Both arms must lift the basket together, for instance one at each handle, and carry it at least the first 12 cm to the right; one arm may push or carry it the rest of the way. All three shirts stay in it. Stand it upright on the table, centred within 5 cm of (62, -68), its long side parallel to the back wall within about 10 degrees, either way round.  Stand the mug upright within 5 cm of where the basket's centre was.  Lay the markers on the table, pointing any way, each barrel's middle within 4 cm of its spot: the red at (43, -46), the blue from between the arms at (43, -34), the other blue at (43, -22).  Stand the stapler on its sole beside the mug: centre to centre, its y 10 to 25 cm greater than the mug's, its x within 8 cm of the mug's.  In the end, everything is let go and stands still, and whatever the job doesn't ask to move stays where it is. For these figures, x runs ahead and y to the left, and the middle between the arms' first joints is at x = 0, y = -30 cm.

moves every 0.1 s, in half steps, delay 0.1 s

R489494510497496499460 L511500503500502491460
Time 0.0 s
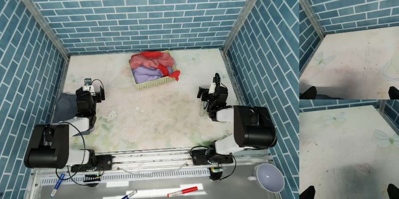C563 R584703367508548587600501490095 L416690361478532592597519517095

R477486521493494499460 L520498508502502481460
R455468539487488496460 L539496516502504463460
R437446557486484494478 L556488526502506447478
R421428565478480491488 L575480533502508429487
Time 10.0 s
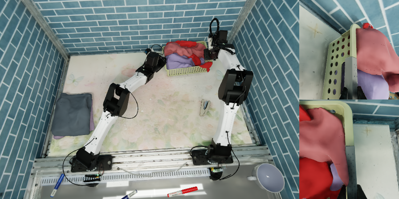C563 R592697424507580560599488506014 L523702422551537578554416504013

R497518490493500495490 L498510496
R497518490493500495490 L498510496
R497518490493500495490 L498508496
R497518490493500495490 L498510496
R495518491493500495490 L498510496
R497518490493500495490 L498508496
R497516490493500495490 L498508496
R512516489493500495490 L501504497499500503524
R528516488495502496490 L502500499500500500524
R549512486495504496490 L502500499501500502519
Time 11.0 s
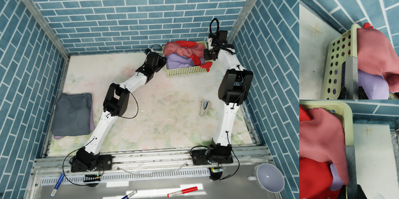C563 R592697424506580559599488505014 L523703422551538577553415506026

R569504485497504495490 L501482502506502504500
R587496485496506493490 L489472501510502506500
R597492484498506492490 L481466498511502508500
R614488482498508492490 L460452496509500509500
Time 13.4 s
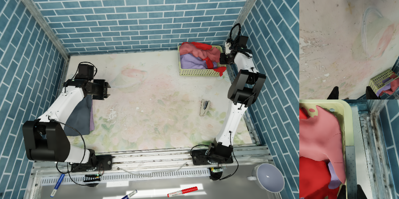C563 R617703419506582557600496495014 L443688353532585541507454589037

R494488510503496496490 L391488334462464497500
R494488510503496496490 L396490326462460499500
R494488510503496496490 L401494324462460499500
R496488509 L411496316462462501500
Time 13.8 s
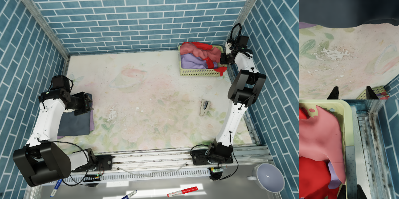C563 R618703419507582557600496495014 L421687328526591531473475593037

R495488507 L418498313462462504500
R496490506 L425500309461462507500
R498490505 L431502304458462510500
R500490504 L443506300456462511500
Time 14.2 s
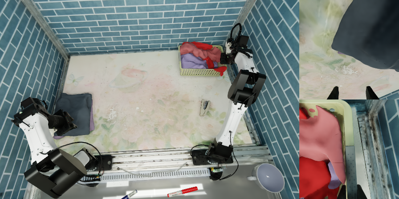C563 R618703419507582557600495495014 L404688303518595524441490580037

R500492504 L454506299456462511500
R499494503 L465508298456462511500
R499494503 L470508300456464511500
R499496503 L480512311459470512500
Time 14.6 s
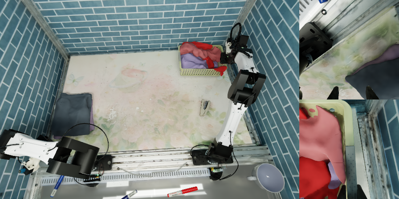C563 R618702419507582557600495495014 L392690273507599513415499552037

R499496503 L483516320462474513500
R499496503 L486532354466486513500
R499496503 L489542382470496511500
R499496503 L493544425475510508500
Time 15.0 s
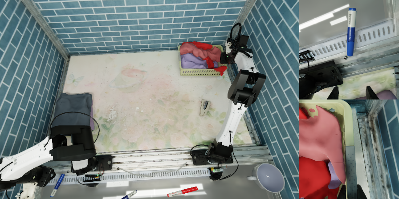C563 R618702419507582557600495495014 L388694250501600503404500527037

R499496503 L492538450480516506500
R501496502 L494518467482516505500
R501496502 L497500472484514504500
L502488477486514503500
